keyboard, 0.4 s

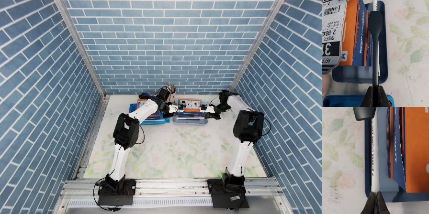R 334 776 560, -50 86 7, 5 -5 100, 5. L 98 740 558, 62 76 18, -5 27 -96, 7. Camera 876, 0 76 65, 100 -1 0

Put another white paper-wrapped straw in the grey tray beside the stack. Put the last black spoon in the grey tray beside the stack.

R> d1 f30 w3 x5 L> d26 f37 w11 j7 x7
